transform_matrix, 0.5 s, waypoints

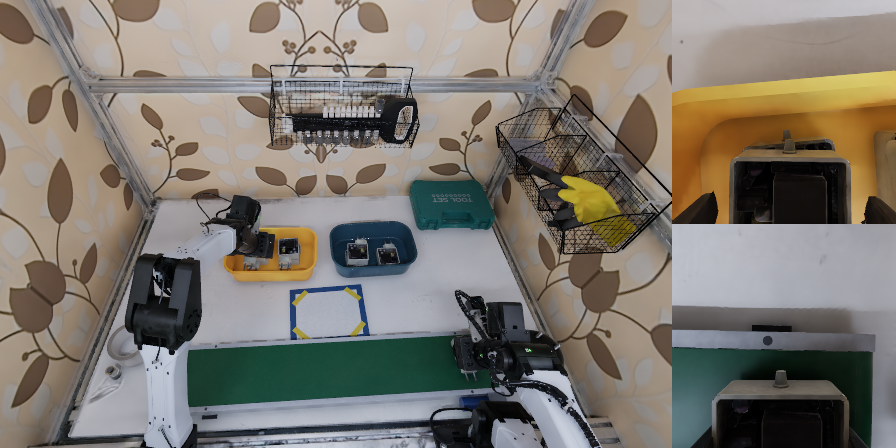R 173 -318 68, 43 -1 -90, -2 -100 0, 59. L 514 191 58, 47 -7 -88, -16 -99 -1, 81. Camera -107 30 867, 65 -7 -76, -9 -100 2
right matrix: 0.903 -0.018 0.429 0.173 -0.017 -1.000 -0.006 -0.318 0.429 -0.002 -0.903 0.068; gripper: 0.059
left matrix: 0.867 -0.159 0.473 0.514 -0.142 -0.987 -0.072 0.191 0.478 -0.005 -0.878 0.058; gripper: 0.081

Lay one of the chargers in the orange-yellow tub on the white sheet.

right matrix: 0.909 -0.016 0.417 0.171 -0.015 -1.000 -0.005 -0.317 0.417 -0.001 -0.909 0.064; gripper: 0.018
left matrix: 0.858 -0.164 0.486 0.517 -0.141 -0.986 -0.084 0.190 0.493 0.004 -0.870 0.052
